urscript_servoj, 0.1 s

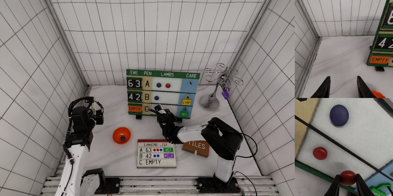R joints 48 108 49 31 49 -15, 391 -62 117, 95 -7 -31, 12 -82 56, 28. L joints 8 49 39 -16 8 4, 317 327 243, 90 -1 -43, -1 -100 0, 44. Camera -142 57 885, 65 0 -76, 0 -100 -1
servoj([0.8351, 1.8780, 0.8573, 0.5421, 0.8477, -0.2572]) # right
rq_move(180) # right
servoj([0.1458, 0.8484, 0.6867, -0.2770, 0.1416, 0.0665]) # left
rq_move(137) # left

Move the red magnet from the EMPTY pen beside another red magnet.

servoj([0.7961, 1.6636, 0.9437, 0.2389, 0.8555, -0.6722]) # right
rq_move(198) # right
rq_move(136) # left
